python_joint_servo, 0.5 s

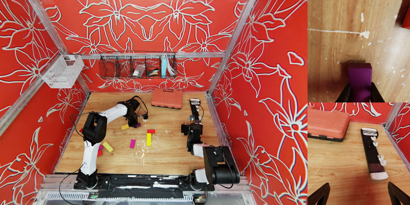R joints 3 81 17 37 12 -3, 353 -324 86, 88 -17 -44, -11 -98 15, 93. L joints -27 127 97 -54 6 51, 383 87 23, 3 -14 -99, -98 -21 0, 28. Camera -121 -82 899, 64 3 -77, 1 -100 -2
right.servo_j([0.049, 1.419, 0.290, 0.646, 0.209, -0.060])
right.gripper.move(0.093)
left.servo_j([-0.480, 2.225, 1.685, -0.943, 0.106, 0.898])
left.gripper.move(0.028)

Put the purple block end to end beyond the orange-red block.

left.servo_j([-0.681, 2.287, 2.030, -1.210, 0.094, 0.800])
left.gripper.move(0.015)
